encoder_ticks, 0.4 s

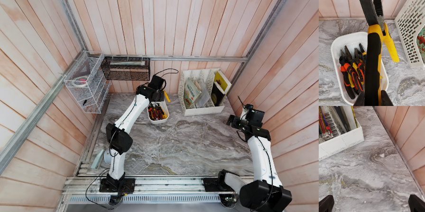R joints -19 62 59 -39 2 2, 303 -417 225, 68 -27 -68, -37 -93 0, 90. L joints -29 116 127 -60 -8 -23, 468 69 263, 62 -18 -76, -11 -98 14, 16. Camera -121 73 892, 63 -1 -78, -1 -100 1
1829,2752,2714,1609,2073,2066,90,1713,3373,3489,1361,1956,1787,16

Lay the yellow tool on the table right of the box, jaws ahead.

1829,2752,2714,1609,2073,2066,90,1603,3416,3573,1320,1786,1741,0
